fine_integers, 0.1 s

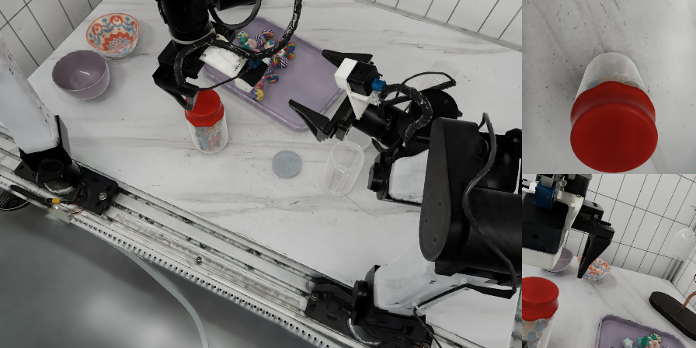R 262 -77 214, 16 98 8, 94 -17 31, 93. L 209 97 181, 0 -1 -100, -100 0 0, 93. Camera -134 -173 681, 41 19 -89, 42 -91 0
26233,-7725,21376,-11200,-13116,-15978,9283,20924,9669,18058,22158,-22238,102,9290

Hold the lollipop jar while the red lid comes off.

26487,-7725,20714,-11568,-12811,-15828,9340,20779,9961,17813,22161,-22239,-295,9326
